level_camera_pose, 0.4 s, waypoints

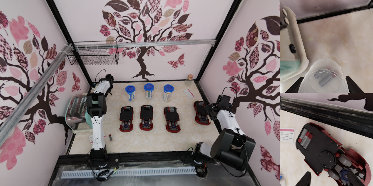R 494 729 436, 26 82 50, 36 40 -84, 54. L -366 776 648, -60 78 16, 24 -1 97, 63. Camera 860, -2 76 65, 100 3 0
R623682359526582550536540416054 L408694412440578516524499597063

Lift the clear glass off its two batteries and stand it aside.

R623682359526582551536540416055 L412681414443579521533499595046
